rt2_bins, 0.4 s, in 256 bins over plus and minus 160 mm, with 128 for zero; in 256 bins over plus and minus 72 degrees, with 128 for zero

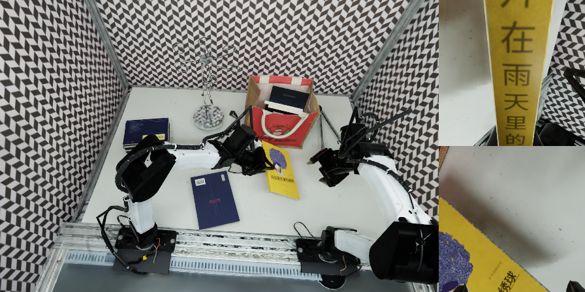R 237 -267 131, 28 25 -93, -71 -60 -38, 65. L 244 -109 119, 4 -82 -57, 9 -56 82, 12. Camera -170 45 867, 55 3 -83, 6 -100 0

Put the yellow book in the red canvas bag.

0 117 155 178 104 84 192 120 95 182 172 108 130 137 255
